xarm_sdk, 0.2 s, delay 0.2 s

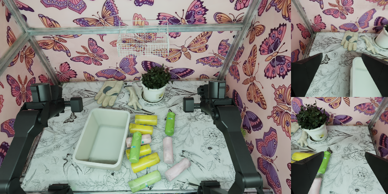R 348 -300 268, 74 1 -67, 1 -100 0, 86. L 355 300 283, 78 -2 -62, -1 -100 1, 86. Camera -121 -52 883, 63 0 -77, -2 -100 -1
right.set_servo_cartesian([348.3, -299.7, 268.3, -179.9, -47.9, 0.3])
right.set_gripper_position(850)
left.set_servo_cartesian([355.2, 299.8, 283.5, 178.9, -51.7, 0.2])
left.set_gripper_position(846)

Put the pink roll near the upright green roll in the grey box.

right.set_servo_cartesian([340.2, -269.3, 235.3, -175.6, -41.7, -2.1])
